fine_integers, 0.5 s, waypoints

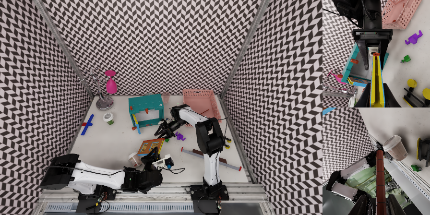R 257 -24 162, -45 84 -31, -29 -46 -84, 33. L 163 -21 187, 94 -28 -20, -31 -46 -83, 14. Camera -119 -55 878, 64 1 -77, 0 -100 -1
25718,-2399,16210,-19416,33,6628,3278,16315,-2123,18668,-17033,12921,-16318,1386

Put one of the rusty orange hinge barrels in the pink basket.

24528,-834,15013,-19401,268,6737,3342,16314,-2118,18653,-17033,12925,-16293,0
